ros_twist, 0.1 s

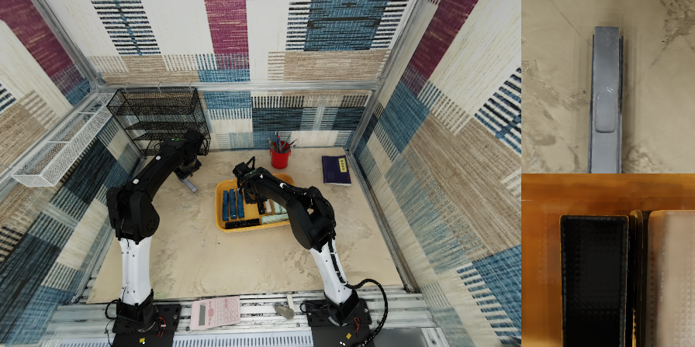R 420 -60 39, 33 -11 -94, 13 -98 16, 25. L 502 253 134, 34 37 -86, 72 -69 -2, 36. Camera -50 -65 794, 63 0 -78, -2 -100 -1

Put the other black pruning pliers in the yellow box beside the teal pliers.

right_twist: {linear: {x: -0.003, y: 0.008, z: -0.004}, angular: {x: 0.09, y: 0.01, z: 0.01}}
right_gripper: {position: 0.000}
left_twist: {linear: {x: 0.010, y: 0.014, z: -0.029}, angular: {x: -0.02, y: 0.04, z: -0.01}}
left_gripper: {position: 0.038}
